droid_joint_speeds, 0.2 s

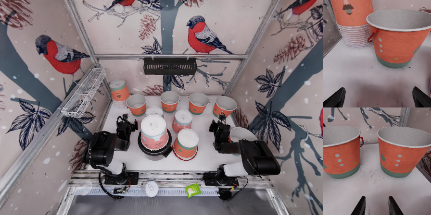R joints 0 81 14 51 13 2, 358 -342 106, 94 -22 -27, -22 -97 1, 30. L joints -2 88 15 54 -8 -3, 369 312 89, 94 11 -31, 11 -99 -1, 91. Camera -152 55 849, 66 1 -75, 1 -100 0

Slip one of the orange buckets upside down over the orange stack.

[0.01, -0.77, 0.27, -1.35, 0.04, -0.07, 0.70, 0.00, 0.00, 0.00, 0.00, 0.00, 0.00, 0.00]
